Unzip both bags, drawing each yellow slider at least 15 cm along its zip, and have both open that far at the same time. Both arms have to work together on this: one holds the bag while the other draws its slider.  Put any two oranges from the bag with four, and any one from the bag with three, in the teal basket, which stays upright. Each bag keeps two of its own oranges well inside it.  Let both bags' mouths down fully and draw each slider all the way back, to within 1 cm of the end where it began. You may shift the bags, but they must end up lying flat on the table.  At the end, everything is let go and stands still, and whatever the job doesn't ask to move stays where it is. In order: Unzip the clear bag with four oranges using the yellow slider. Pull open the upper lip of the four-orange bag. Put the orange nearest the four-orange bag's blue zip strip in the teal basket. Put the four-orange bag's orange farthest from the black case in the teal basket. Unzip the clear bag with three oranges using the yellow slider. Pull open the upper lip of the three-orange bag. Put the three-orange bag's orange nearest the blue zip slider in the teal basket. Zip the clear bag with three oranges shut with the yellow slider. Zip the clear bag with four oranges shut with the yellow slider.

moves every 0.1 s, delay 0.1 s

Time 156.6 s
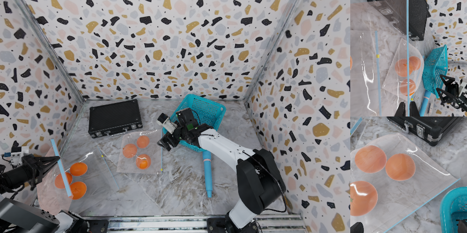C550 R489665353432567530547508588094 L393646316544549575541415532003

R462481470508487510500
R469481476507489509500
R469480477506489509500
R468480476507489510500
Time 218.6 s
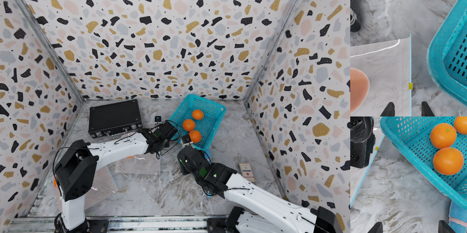C550 R515664327482566573595492531052 L484679361494577563600501507025

R481508498513512507492 L500502500
R482510496513512506492
R479511493514511507492
R474518487514510506492
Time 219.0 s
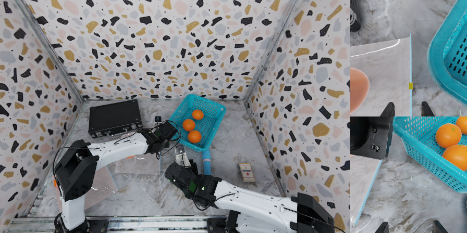C550 R508669323484557581597493524041 L484679361494577563600501507025

R481514491511509505492
R482512493512510507492
R480512490513510508492
R475519485514510506492
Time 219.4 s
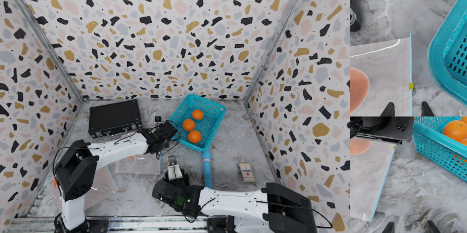C550 R501676318487550586598493519029 L484679361494577563600501507025

R480514489511508505492
R479509492512509508492
R477506492513509509492
R476510491513508507493
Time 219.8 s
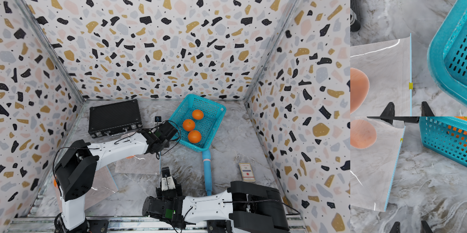C550 R495683313490543590599495514018 L484679361494577563600501507025

R481511490511506505500
R488509498510506504500
R492508503509505503500
R493509504508504501500
